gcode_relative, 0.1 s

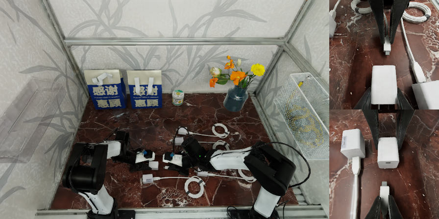R 219 51 25, 4 74 -68, 100 -6 0, 12. L 231 154 25, -4 -78 -62, -100 5 1, 34. Camera -111 84 875, 63 -1 -77, 0 -100 1

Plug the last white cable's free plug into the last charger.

T1 G91 G1 X-0.2 Y0.4 Z-0.2 A-0.2 B-0.1 C0.2 S0.0
T2 G91 G1 X0.0 Y0.0 Z0.0 A0.0 B0.0 C0.0 S0.0
